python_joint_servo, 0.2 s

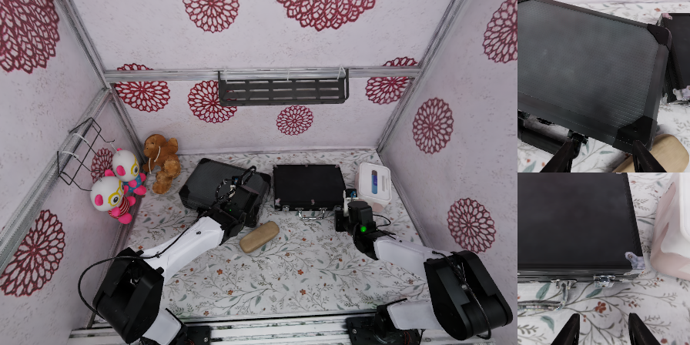R joints 11 82 30 10 12 9, 361 -267 78, 77 -6 -63, -5 -100 3, 44. L joints -37 90 61 -22 -24 -26, 362 115 149, 71 -3 -71, -5 -100 -1, 54. Camera -95 71 868, 65 -3 -76, -5 -100 0
right.servo_j([0.196, 1.425, 0.522, 0.183, 0.206, 0.151])
right.gripper.move(0.044)
left.servo_j([-0.649, 1.568, 1.056, -0.389, -0.417, -0.459])
left.gripper.move(0.054)

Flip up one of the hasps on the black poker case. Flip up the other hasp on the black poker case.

right.servo_j([0.214, 1.457, 0.601, 0.069, 0.179, 0.183])
left.servo_j([-0.738, 1.659, 1.172, -0.462, -0.490, -0.557])
left.gripper.move(0.051)
